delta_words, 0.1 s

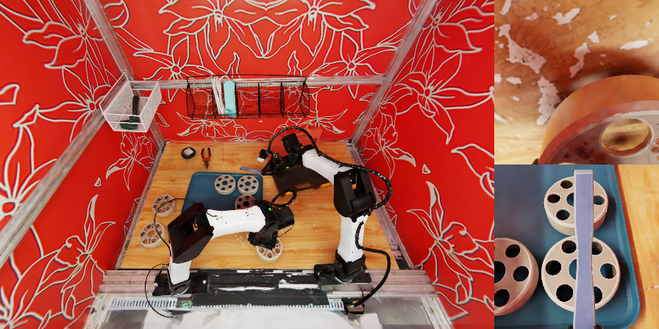R 62 732 555, -75 66 9, 11 0 99, 12. L 40 824 264, -3 100 -1, 96 3 -28, 41. Camera 865, -2 77 64, 100 2 0

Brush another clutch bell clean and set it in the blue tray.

R right 0 tipaway 0 close 12 L left 2 up 60 away 6 tipaway 1 tipright 2 close 20
